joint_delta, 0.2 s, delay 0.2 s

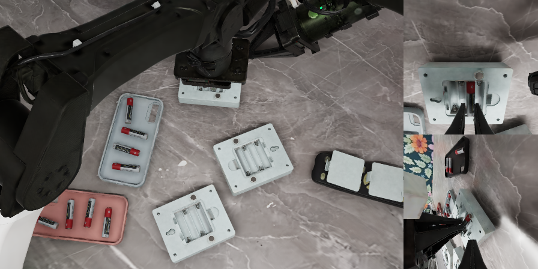R joints 16 134 98 -46 -58 -2, 403 -44 56, -17 83 -53, 27 -48 -84, 0. L joints -39 129 104 -59 -3 -34, 360 19 42, 12 -2 -99, -10 -99 0, 14. Camera 11 13 723, 35 3 -94, 1 -100 -3

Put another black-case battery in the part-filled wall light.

L516461511482512568501
